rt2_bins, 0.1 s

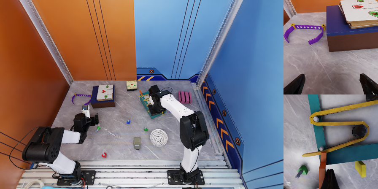R 369 -152 103, 23 6 -97, 33 -95 2, 0. L 379 309 58, 89 8 -44, 6 -100 -7, 92. Camera -134 -58 879, 65 0 -76, 0 -100 0

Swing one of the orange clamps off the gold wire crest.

0 128 130 128 128 127 128 255 128 128 128 128 128 128 0
